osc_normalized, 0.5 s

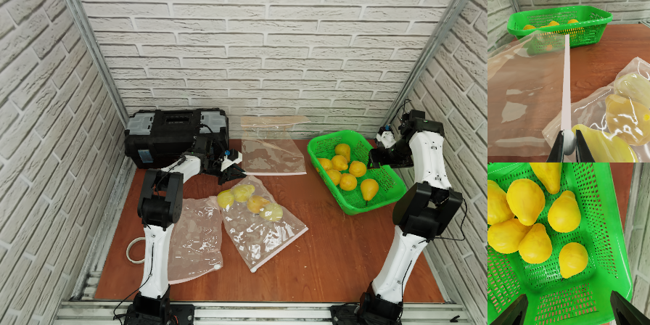R 456 -436 171, 25 2 -97, 6 -100 -1, 83. L 467 64 98, 3 -94 -35, -100 -2 -3, 10. Camera -120 64 895, 63 0 -78, 0 -100 1

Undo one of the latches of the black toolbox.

[0.020, 0.084, 0.053, 0.005, -0.060, 0.020, -0.81, 0.010, 0.000, -0.042, 0.000, 0.029, -0.003, 0.52]
